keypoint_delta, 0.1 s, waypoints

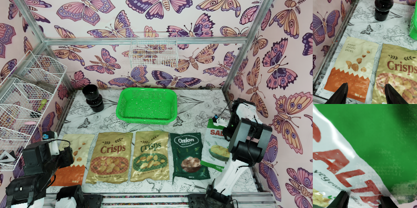R 403 813 414, 8 99 -15, 73 4 68, 44. L -401 664 270, -19 70 69, 96 0 27, 55. Camera 895, 0 78 63, 100 0 0

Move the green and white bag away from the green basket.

R510514486534502506494498526 L500499501496502498505501500
